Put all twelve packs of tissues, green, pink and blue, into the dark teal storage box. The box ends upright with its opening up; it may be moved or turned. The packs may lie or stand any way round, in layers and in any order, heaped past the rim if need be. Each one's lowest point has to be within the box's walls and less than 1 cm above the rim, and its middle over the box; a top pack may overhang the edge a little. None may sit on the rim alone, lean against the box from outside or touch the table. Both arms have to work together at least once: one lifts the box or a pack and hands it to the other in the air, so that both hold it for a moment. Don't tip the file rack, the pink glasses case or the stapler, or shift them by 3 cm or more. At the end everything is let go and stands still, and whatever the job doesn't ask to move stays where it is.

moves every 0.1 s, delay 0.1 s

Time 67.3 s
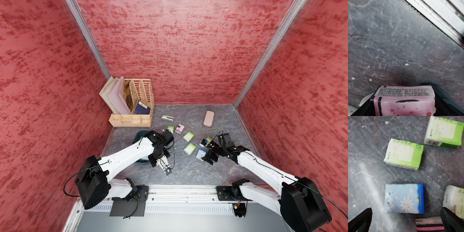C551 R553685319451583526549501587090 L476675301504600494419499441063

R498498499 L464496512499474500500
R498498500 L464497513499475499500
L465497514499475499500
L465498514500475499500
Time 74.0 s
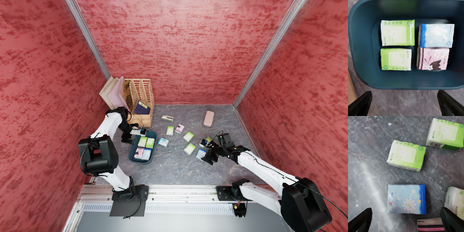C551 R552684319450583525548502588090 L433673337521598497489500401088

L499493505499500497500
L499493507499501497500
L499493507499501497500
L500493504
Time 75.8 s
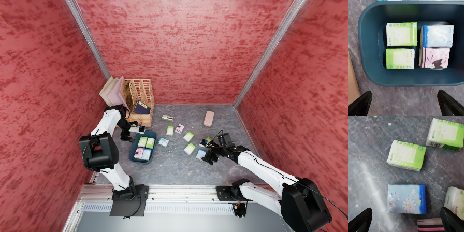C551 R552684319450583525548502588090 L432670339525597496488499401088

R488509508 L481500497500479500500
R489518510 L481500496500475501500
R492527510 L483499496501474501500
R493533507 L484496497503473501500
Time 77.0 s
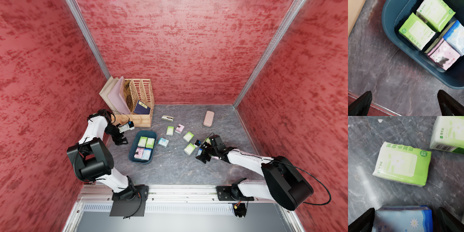C551 R545695323450582528549501587081 L417671335522597511556496417088

R503508496498500499494 L479497499503474502500
R503507496498500499494 L478497499503476503500
R502504497499500499494 L484497500503483503500
R501502499500500500494 L490497501502489503500
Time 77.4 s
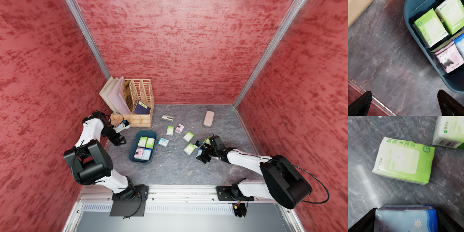C551 R545697323451583527549502587073 L412671334520597515574495433088

R500486499500500500494 L495497501502494503500
R500471499500500500494 L496497501502496504500
R494458500500499500494 L496497501503497504500
R488449502500498500494 L496497501503498504500
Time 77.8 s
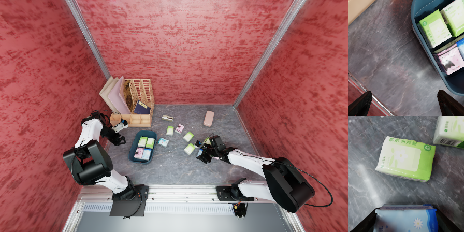C551 R546694322451583526549502587066 L411671334519597516578495437088

R486456499499498499494 L496497501502499504500
R483467493496497498495 L496498501501499503500
R479473491496497498495 L498500500
R471476493496497498507
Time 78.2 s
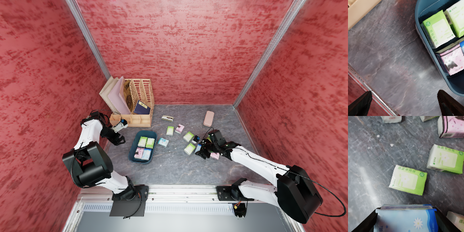C551 R539680324449582526546500589065 L411670334516597519579499439088

R466478496497497499500
R463485498497498499500
R463489499498498499500
R462491500499498499500
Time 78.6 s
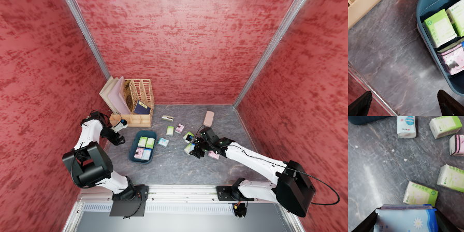C551 R527675322448583521539501592065 L410670334515597518579499439088

R460491502500498500500
R459491502500498500500
R458492503501498501500
R457492504501498501500
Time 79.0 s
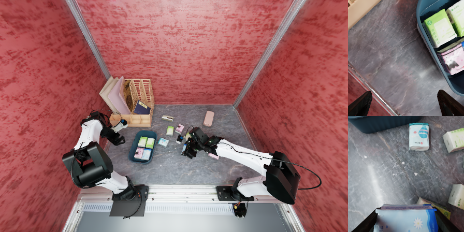C551 R515675321449584517535502594065 L410670334515597518579499439088

R456492504501497502500
R454491505502497502500
R454490504502497502500
R454490504502497502500
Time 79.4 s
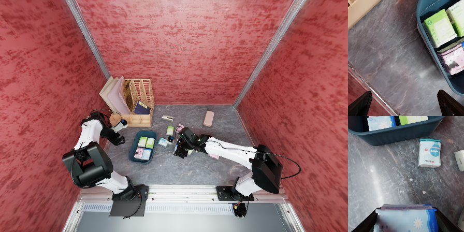C551 R501675321448585514530502595065 L410670334515597518579499439088

R455491503501497502500
R457493502501497501500
R458495501500496501500
R459496500500496500500
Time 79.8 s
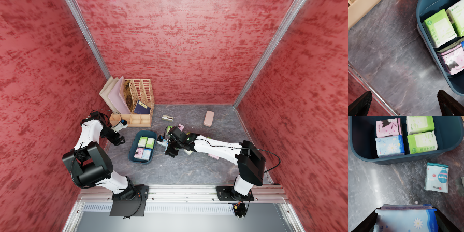C551 R486674321446583513525501597065 L410670334515597518579499439088

R458496500500496500500
R459496499500496499500
R459496498499496499500
R460497498499496499500
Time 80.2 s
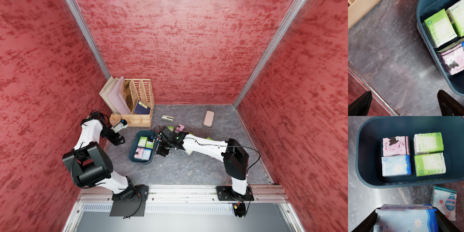C551 R472674322445583510519501598065 L410670334515597518579499439088

R464499497499496498500
R475500497499497498500
R481500496499498498500
R484500497
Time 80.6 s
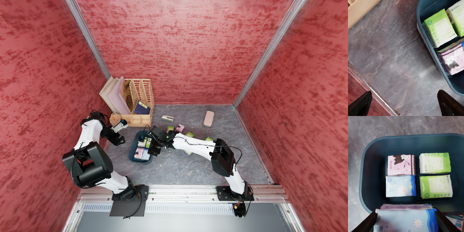C551 R460674321444582508515501599065 L410670334515597518579499439088

R483499498499499498500
R484499498
R490500497
R493501497499499498500
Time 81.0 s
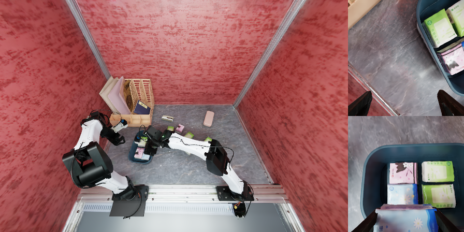C551 R454674321444583507514501599065 L410670334515597518579499439088

R493501498
R491500499
R490500498
R490500497
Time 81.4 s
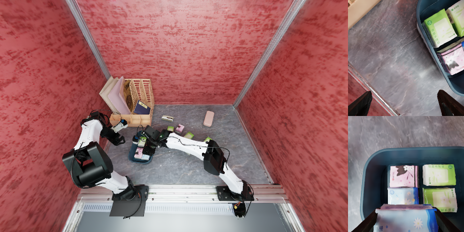C551 R452674321445583506513501599065 L410670334515597518579499439088

R493499497
R497500498
hold
hold
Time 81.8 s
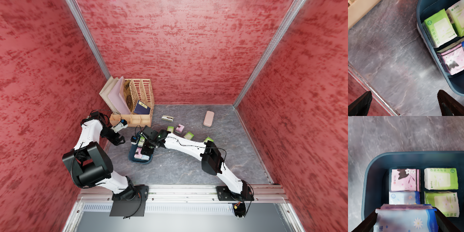C551 R450674321445583506512501599065 L410670334515597518579499439088

hold
hold
hold
hold
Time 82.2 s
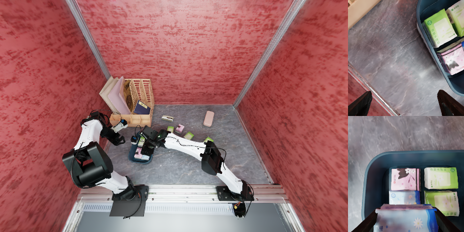C551 R450674321445583506513501599065 L410670334515597518579499439088

hold
hold
hold
hold
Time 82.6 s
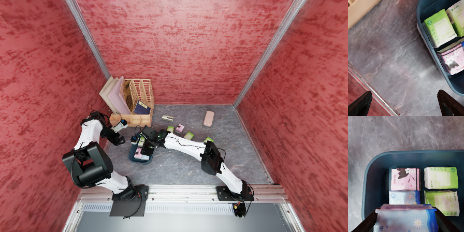C551 R450674321446584506513502599065 L410670334515597518579499439088

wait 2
R494510499
R489522497500499500500
R489531497
R492535498
R496527501
R497520503
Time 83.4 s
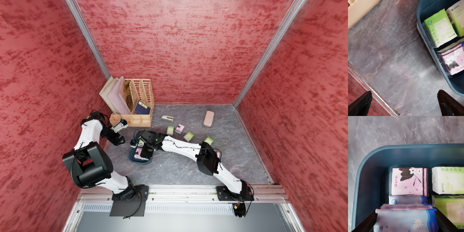C551 R448684319447585504512502599065 L410670334515597518579499439088

R497511504501500503500
R497507504501500503500
R499505503501500502514
R500504502501500501513
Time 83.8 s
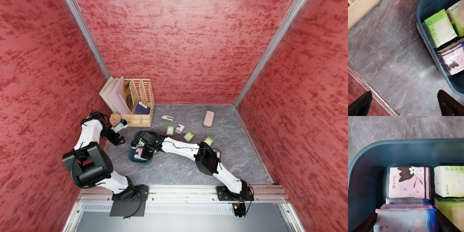C551 R447687319446584505512502599067 L410670334515597518579499439088

R501504502500500501509
R501505501
R502503501
hold
